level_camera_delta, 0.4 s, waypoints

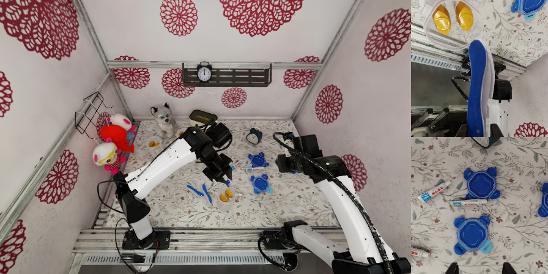R 322 616 378, -4 82 57, 100 0 8, 32. L 84 598 288, 51 83 -22, 73 -28 62, 17. Camera 879, 0 77 64, 100 0 0

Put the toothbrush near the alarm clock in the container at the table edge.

R500500500500500500501 L512522485476493509495
